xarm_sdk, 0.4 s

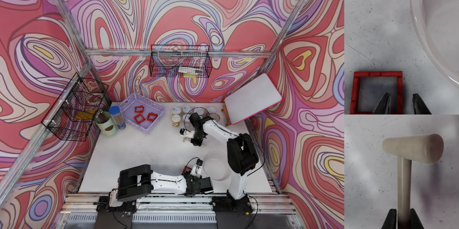R 334 -138 63, 5 7 -100, 92 -40 2, 12. L 143 -117 34, 57 -24 -78, -40 -91 -1, 28. Camera -101 17 896, 63 0 -78, 0 -100 1
right.set_servo_cartesian([333.6, -138.2, 63.5, 178.9, -4.5, 66.7])
right.set_gripper_position(112)
left.set_servo_cartesian([143.4, -117.1, 34.0, -178.9, -38.5, -24.5])
left.set_gripper_position(252)

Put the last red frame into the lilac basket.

right.set_servo_cartesian([335.9, -134.7, 63.3, 179.5, -5.9, 66.6])
right.set_gripper_position(0)
left.set_servo_cartesian([143.9, -115.5, 15.5, -179.3, -37.8, -24.4])
left.set_gripper_position(256)
